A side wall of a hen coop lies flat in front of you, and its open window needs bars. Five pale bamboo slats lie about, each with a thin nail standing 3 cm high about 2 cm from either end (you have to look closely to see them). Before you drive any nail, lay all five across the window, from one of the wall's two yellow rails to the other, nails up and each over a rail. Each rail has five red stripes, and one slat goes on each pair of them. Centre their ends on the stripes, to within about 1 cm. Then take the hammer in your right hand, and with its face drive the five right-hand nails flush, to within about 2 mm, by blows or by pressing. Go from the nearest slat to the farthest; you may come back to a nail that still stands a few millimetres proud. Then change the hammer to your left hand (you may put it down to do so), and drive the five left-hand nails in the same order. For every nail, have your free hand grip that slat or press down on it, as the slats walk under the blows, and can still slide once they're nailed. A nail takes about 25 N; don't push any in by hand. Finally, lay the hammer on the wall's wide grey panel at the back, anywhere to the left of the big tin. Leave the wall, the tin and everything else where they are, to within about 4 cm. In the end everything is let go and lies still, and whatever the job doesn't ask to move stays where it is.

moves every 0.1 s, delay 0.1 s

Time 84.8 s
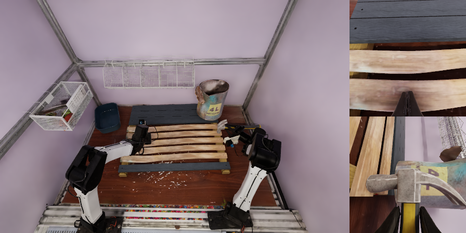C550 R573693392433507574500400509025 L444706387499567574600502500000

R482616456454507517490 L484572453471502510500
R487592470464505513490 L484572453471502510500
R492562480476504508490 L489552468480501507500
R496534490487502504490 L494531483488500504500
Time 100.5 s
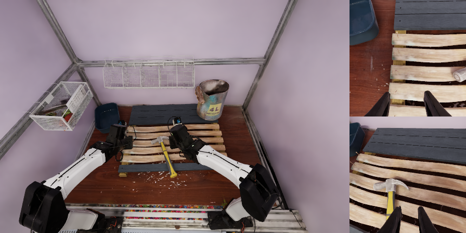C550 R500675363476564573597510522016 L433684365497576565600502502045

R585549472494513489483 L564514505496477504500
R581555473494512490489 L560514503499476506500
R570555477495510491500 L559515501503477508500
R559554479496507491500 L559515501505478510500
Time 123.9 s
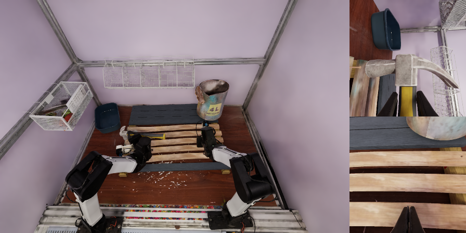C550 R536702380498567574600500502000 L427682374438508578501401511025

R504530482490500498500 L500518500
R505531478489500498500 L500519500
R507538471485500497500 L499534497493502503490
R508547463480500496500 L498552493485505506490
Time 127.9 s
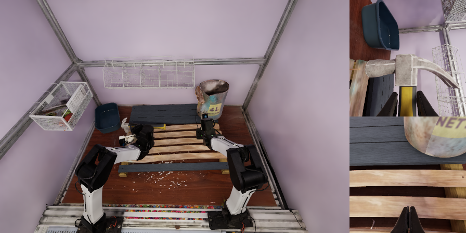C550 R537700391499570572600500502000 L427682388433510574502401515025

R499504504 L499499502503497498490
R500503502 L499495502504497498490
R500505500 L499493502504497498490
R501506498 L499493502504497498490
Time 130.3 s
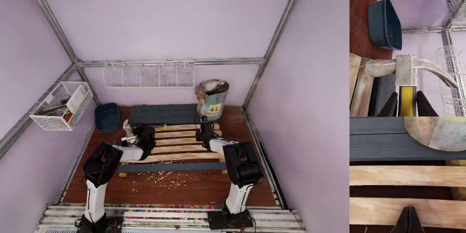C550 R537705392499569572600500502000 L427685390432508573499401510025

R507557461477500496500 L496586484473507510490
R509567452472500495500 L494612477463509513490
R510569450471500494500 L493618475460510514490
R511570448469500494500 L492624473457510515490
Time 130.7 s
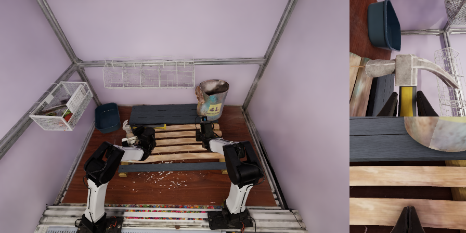C550 R536705392499568573600500502000 L427685390430506572498400507025

R511570448469500494500 L492629471456511515490
R510570448469500494500 L491634468454512515490
R511570448469500494500 L489636465452512515490
R511570448470500494500 L488638462451512515490
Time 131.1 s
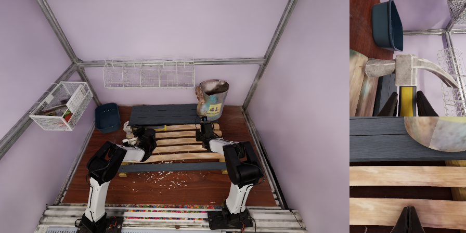C550 R536705392498568573600500502000 L427690390430506571500400509025

R510570448470500494500 L486639459449512516490
R511570448469500494500 L485642456448512516490
R511570448469500494500 L483643452447512516490
R511570448469500494500 L482648449446512516490
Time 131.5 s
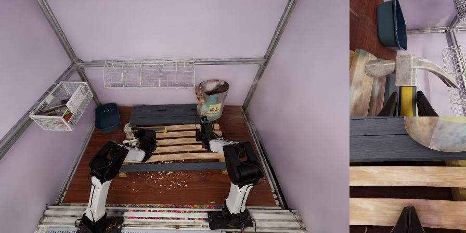C550 R536705392498568573600500502000 L427693390431508572501401511025

R511570448469500494500 L479655443442512517490
R510570448469500494500 L476665436437513518490
R511570448469500494500 L476665436437513518490
R511570448469500494500 L477664436438513518490
R511570448469500494500 L478659439440513517490
R511570448469500494500 L479654442442512517490
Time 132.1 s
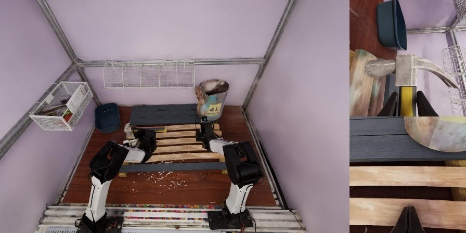C550 R536705392498568573600500502000 L427693390431507572501401511025

R511570448469500494500 L485627456452511514490
R510570448469500494500 L490600470463509511490
R507550464478500496500 L494567481475507507490
R504531481487500497500 L497539491485504504490
R502509492494501499500 L498510494493502501490
R500487503501501500500 L498483497499500499490
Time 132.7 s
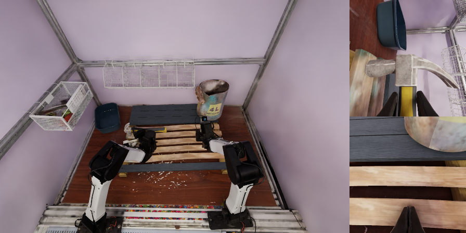C550 R536705392498568573600500502000 L427693390431507572500401510025

R500480502 L499464497
R500471502 L499444497
R499462505 L499438501
R499454509 L500438506503500497490
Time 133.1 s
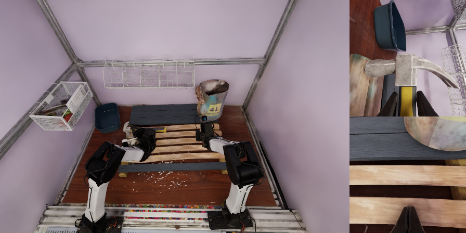C550 R537704392499570571600500502000 L426688389431509572502401515025

R498459519 L499457515503499497490
R498469525 L496476522500498499490
R498487529 L494494527
R497506530 L495507531498498500490
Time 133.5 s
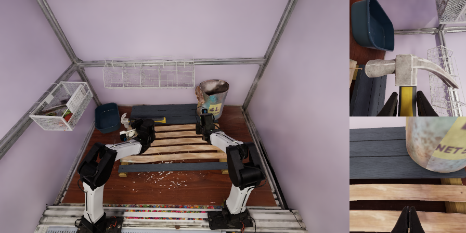C550 R536693399498567575600501502000 L426673394430507571499400509025

R498521521497500499500 L499521525496499501490
R498522515 L502525518495500501490
R498512510 L504519509497502500490
R498502511503499501500 L504510505
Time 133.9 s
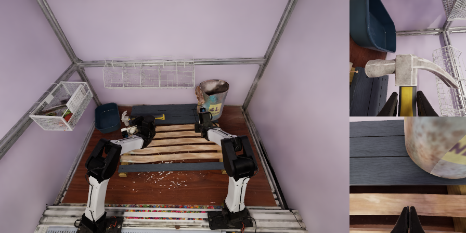C550 R536701404500571571600499501000 L424680401427508568500401512025

R498494510504499501500 L503502504501502498490
R498492509504500501500 L503499504502502498490
R498493507503500501500 L503499504502502498490
R498494506 L503498504502502498490
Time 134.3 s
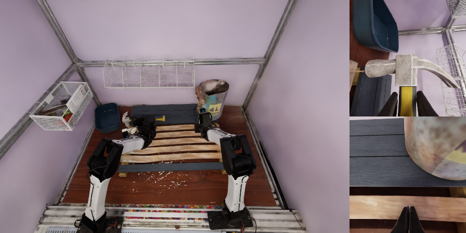C550 R536702405499570572600500502000 L425682401427509568500401513025

R498495506 L503498503501502498490
R498495505 L502498503
R499496505 L502498503
R499495504 L502498502
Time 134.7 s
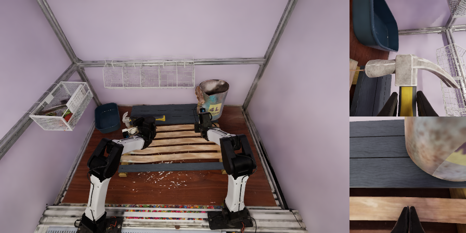C550 R535702405499569572600500502000 L425682402428509568500401512025

R499495504 L501498502
R499497502 L501498501
hold
hold
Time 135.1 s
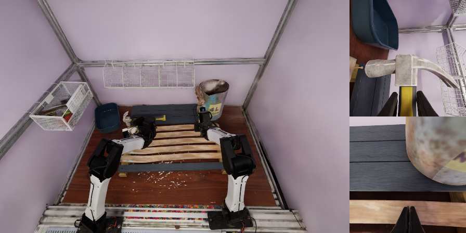C550 R535701406498568573600500502000 L425682402428509569499401512025

hold
hold
hold
L500498500
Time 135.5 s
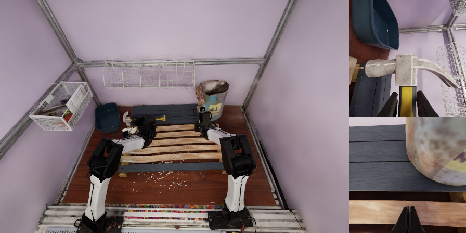C550 R535701406498568573600500502000 L425682402428509569499401512025

R500508500 L500502500
R500515500 L499506500
R501521496497500499500 L499509500
R502525491494500499500 L500513500
R503527485492500499500 L500519500
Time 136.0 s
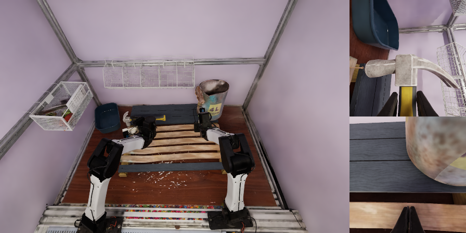C550 R535704407499568573600500502000 L425682402428509569499401512025

R503529482490500498500 L500525500
R504536476487500498500 L499549497493501503490
R506547469483500497500 L498570493484503506490
R507557461478500496500 L496596485474505509490
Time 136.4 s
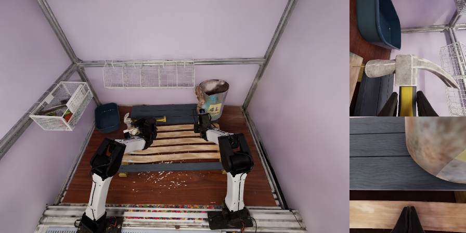C550 R535705407499569572600500502000 L426685403428509569499401511025

R508567453474500495500 L494627477462508512490
R510574448471500495500 L493632475460509513490
R511580442469500494500 L492638472458510513490
R511579443469500494500 L491644470455510513490
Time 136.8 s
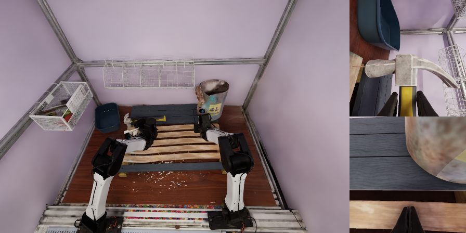C550 R535705407498569573600500502000 L426686403426506567498400508025

R511579443469500494500 L491648469454511513490
R511578443468500494500 L490654466452511514490
R511579443468500494500 L489658463450512514490
R511578443468500494500 L488661460448512514490
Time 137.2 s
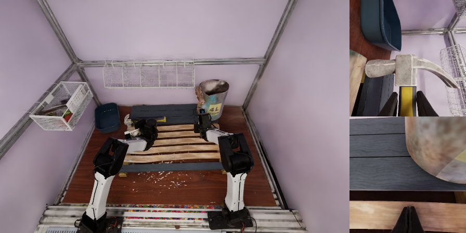C550 R535705407498568573600500502000 L426688403426507567499400509025

R511579443468500494500 L487662457447512514490
R511578443468500494500 L485664454446512514490
R511578443468500494500 L484666450445512514490
R511578443468500494500 L483667447444512514490
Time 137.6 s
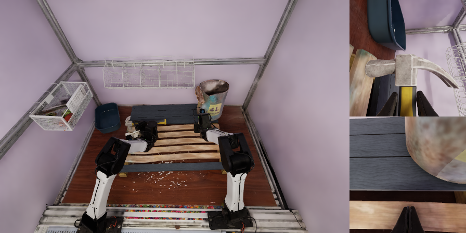C550 R535705407498568573600500502000 L426693403427508567500401512025

R511578443468500494500 L481672444442512515490
R511578443468500494500 L481674442441512515490
R511579443468500494500 L480673440441512515490
R511579443468500494500 L480673440441512515490
R511578443468500494500 L480673440441512515490
R511578443468500494500 L481668443443512514490
R511579443468500494500 L482663446444512514490
R511578443468500494500 L487634460455510512490
R511578443468500494500 L492605473465509509490
R508556460478500496500 L495573482476507506490
R505534477487500497500 L497541492487505503490
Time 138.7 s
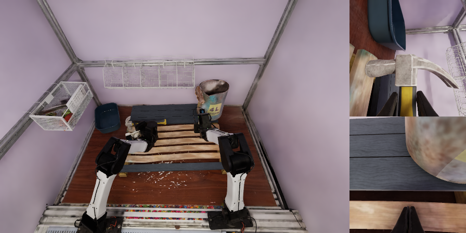C550 R535705407498568573600500502000 L426693403427507568500401511025

R503510488494501499500 L498512495493503501490
R501488499501501500500 L498484498500501499490
R501483498 L498475497
R501478498 L498465498
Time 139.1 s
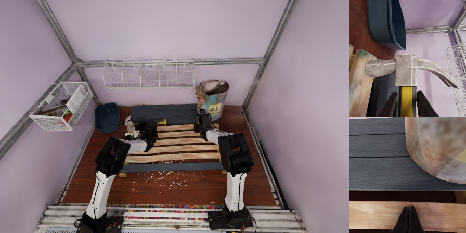C550 R535705407498568573600500502000 L426693403427508568500401512025

R501478498 L498461497
R500479498 L498459498
R500480498 L499468498503500498490
R500481498 L499477499
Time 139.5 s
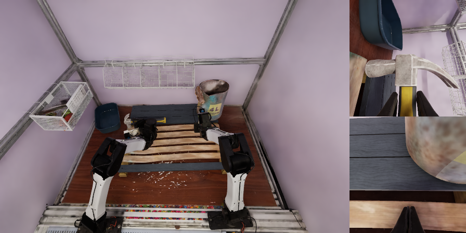C550 R535705407499570572600500502000 L426686403428509569500401513025

R500481499 L499484498
R500480499 L499486498
R500482500 L499485498
R501488500 L499484499503501499490
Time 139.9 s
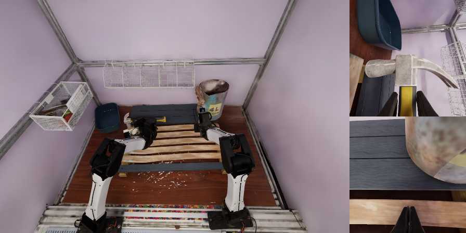C550 R535702406499569572600500502000 L426686403428510568500401514025

R501497500 L499484499503501499490
R501503499 L499487499
R500504499 L499494498
R501504500 L499501499
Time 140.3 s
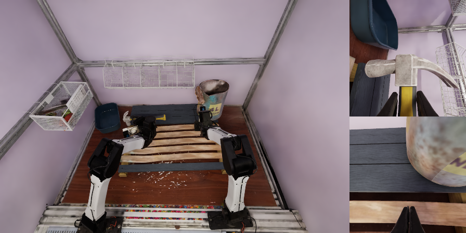C550 R535699406498568573600500502000 L426681403428509569499401511025

R501503500 L499506499
R501503500 L499507499
R500503500 L499507499
R500503500 L500505500
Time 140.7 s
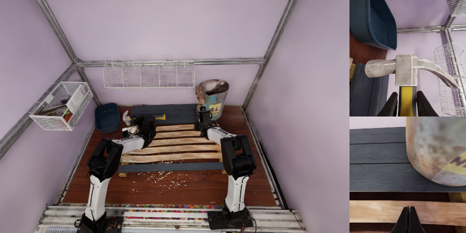C550 R535699406498568573600501502000 L425680403428508569499401511025

R501503500 L500504500
R501503500 L500503500
R501503500 L500504500
R500503500 L500503500
R500503500 L500503500
R500503500 L500503500
R500503500 L500503500
R500502500 L500503500
R500502500 L500503500
R500503500 L500502500
R500502500 L500502500
R500503500 L500502500
R500503499 L500502501
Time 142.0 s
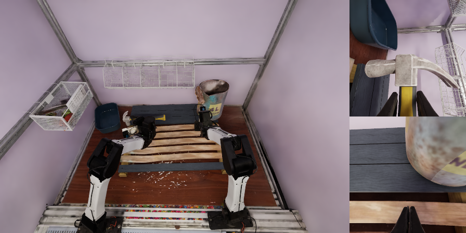C550 R535699406499568573600500502000 L425681402428508569499401511025

R500502499 L500502500
L500502500
L501502500
R500493498 L501494501
R501485497 L501486501498500500490
R506478473500500500514 L506485502489508504490
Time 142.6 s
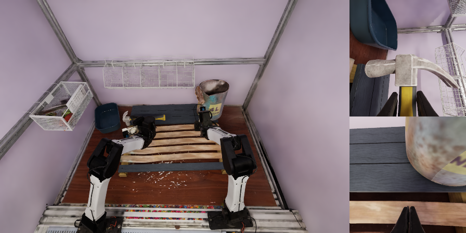C550 R535700406499568573600500502000 L425681402428508569499401511025

R511470450501500500507 L512482503480517507490
R515463426502499500515 L518478504472525510490
R517458419504500500509 L520476503467529512490
R517463417504500500524 L521480502464531514490
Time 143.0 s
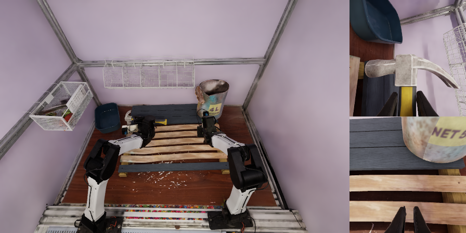C550 R539695390499569572600500501013 L429682403439519577510406531025

R518471415503500499517 L521487502462533516490
R519478414501500499524 L522490503463534518490
R519482413499499499516 L522488501465535520490
R513490436498499499520 L523485501469536522490
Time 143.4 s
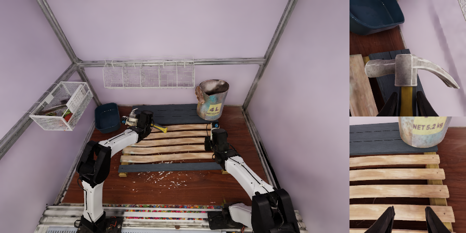C550 R544683364499564577600502501044 L434683405460543581536426557025

R509500457496499498512 L523482502473537524490
R504511478493499497506 L522483504477538527490
R503516486492499497500 L521488506479538529490
R502512490494499498500 L521495508482539532490
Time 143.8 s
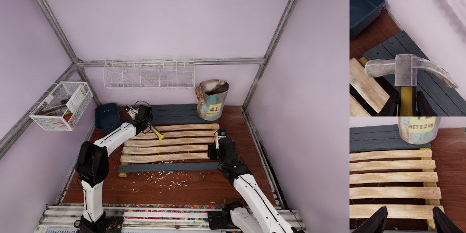C550 R547679352498563578600502500059 L441680406478558578570454554025

R501506492497499498500 L521503509484541534490
R501505493 L521506509487543535490
R501504494 L520504511491544534490
R500502495 L521498515496545532490
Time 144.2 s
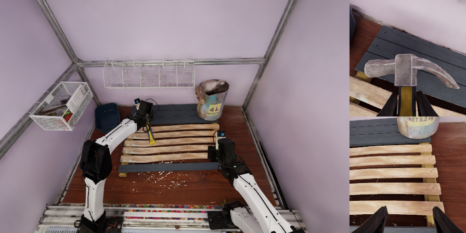C550 R547681351499565576600501500059 L446683408489566574596487526025

R500500497 L522492519500546530490
R500499498 L523488522505546527490
L525487524508547525490
L527487526513549523490
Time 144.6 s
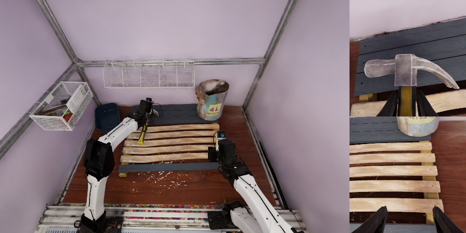C550 R547681350499566575600500501059 L451686411502570571597516482025

L530485529516550520490
L532482532520552516490
L533478533522554513490
L535475533524555511490
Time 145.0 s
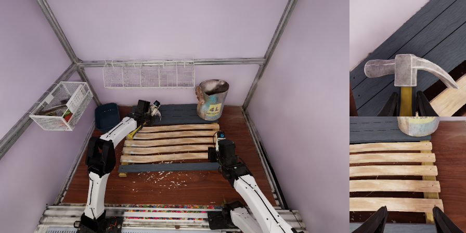C550 R547681350499566575600500501059 L456691417524570568569537438025

L536473531525556510490
L535479524522549507490
L533488515518542505490
L527497503512530502490
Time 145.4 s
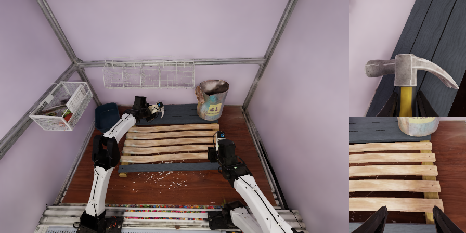C550 R547681350499566575600500501059 L461691427546563563532555423025

L522503498507520500490
L517497496505513497490
L515490498505509496490
L514488499504508495490
